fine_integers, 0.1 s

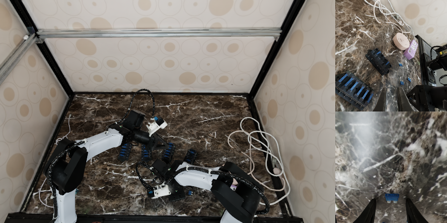R 152 -104 16, -1 -1 -100, 98 18 -1, 44. L 327 -69 135, -14 -88 -45, -81 -16 57, 15. Camera -100 -74 929, 62 -1 -79, -2 -100 -1
15173,-10387,1565,-20091,-24109,165,4425,32737,-6862,13496,17901,-10283,4520,1474

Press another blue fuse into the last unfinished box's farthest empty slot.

15111,-10753,1059,-20154,-24149,596,3443,32737,-6862,13496,17900,-10285,4521,1584
